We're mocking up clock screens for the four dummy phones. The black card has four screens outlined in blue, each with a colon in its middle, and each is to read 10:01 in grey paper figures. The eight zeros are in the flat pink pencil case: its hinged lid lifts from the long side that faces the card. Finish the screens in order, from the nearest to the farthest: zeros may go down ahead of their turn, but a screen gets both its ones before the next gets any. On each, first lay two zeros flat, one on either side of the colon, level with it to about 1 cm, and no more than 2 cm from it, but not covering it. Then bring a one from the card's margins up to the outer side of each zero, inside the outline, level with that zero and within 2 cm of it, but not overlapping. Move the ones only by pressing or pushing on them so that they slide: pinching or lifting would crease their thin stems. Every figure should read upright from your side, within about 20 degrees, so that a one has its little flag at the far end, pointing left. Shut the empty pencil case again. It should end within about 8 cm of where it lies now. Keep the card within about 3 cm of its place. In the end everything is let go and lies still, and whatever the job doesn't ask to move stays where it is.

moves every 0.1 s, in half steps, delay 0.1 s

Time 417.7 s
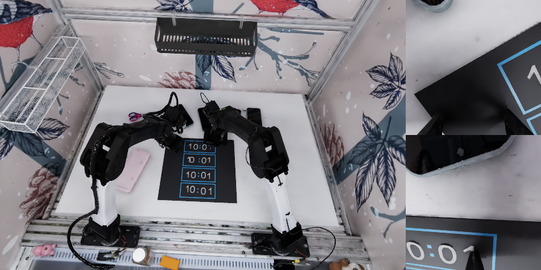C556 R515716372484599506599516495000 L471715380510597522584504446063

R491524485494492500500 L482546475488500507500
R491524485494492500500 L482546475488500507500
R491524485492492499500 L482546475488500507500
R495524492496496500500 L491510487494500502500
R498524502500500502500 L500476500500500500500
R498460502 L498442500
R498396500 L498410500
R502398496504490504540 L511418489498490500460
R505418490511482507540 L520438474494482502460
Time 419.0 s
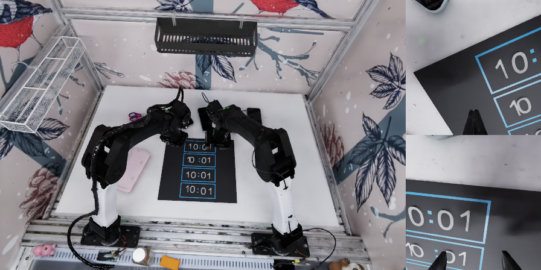C556 R519711365483598503598517511063 L478704375506599515591501459000

R510446505540448523500 L533508433471444512500
R511450507540448523500 L533510431471442512500
R510454503538446523500 L534524445477452512500
R508456501538446521500 L535538457481462509500
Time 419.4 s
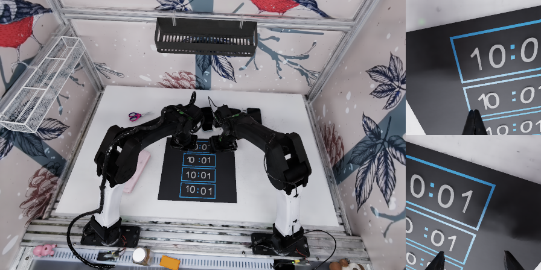C556 R524710362473596509591522535063 L486706367500600504598501482000

R508456499538444521500 L520532472486474507500
R506456498538444523500 L507518481490482505500
R508456497538444523500 L499500488494490502500
R508456495538444523500 L499492492496494500500
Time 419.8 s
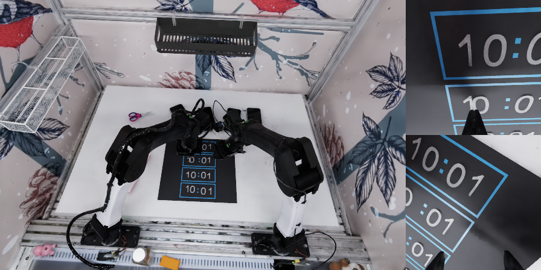C556 R529711359464593511578524557063 L489711364497600499600503491000

R508456493540444523500 L499492492
R505456492540444523500 L499494492
R505458490538444523500 L499496492
R505458490538442523500 L500496494
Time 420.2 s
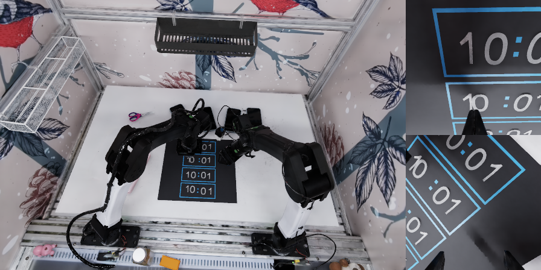C556 R532711357455588511561522577063 L489711363497600498600503493000

R507460487538442521500 L500498496
R509460483538442521500
R509460481538444521500
R508460479538444523500
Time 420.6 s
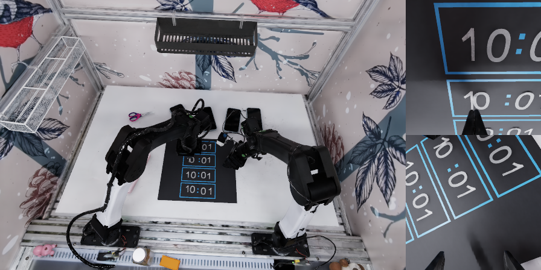C556 R535711355447585508541517590063 L488711363497600497600503493000

R508466479536444523500
R510472475534442524500
R506490477530450520500
R502508478525458518500
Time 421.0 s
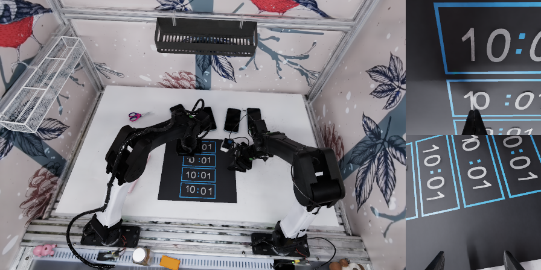C556 R538711354439579505515505599063 L488711363497600497600503493000

R497508482517472515500
R496500494511482511500
R494488502509490511500
R494484506509494509500
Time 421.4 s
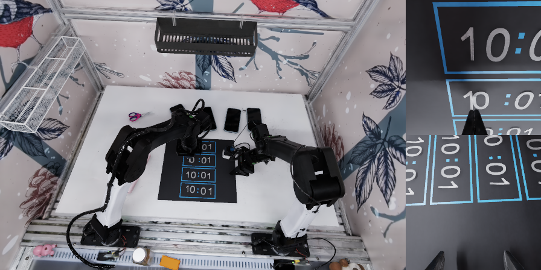C556 R538714352437577502504501600063 L488711363497600497600503493000

R496484506507496510500
R496484504505498510500
R496486502503498508500
R496488502
